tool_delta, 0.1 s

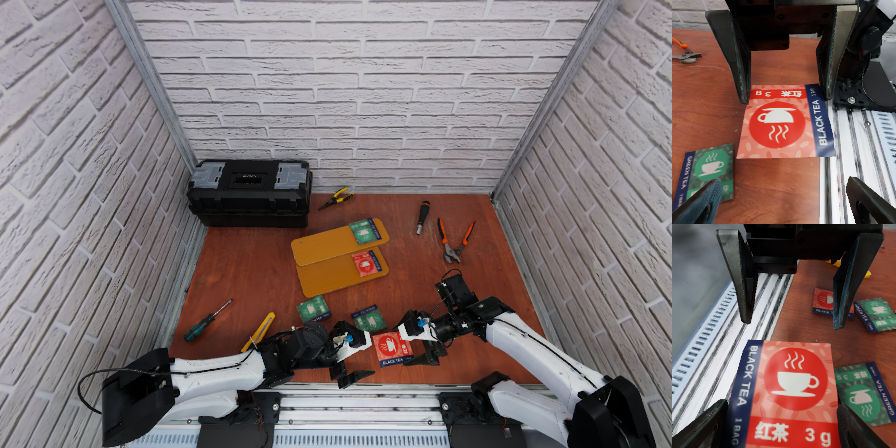R 168 799 235, -80 58 -18, -21 1 98, 77. L 71 806 220, 89 42 16, 18 0 -98, 89. Camera 931, 0 79 61, 100 0 0

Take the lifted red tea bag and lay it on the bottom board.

R500500500500500500494 L500500500500500500500
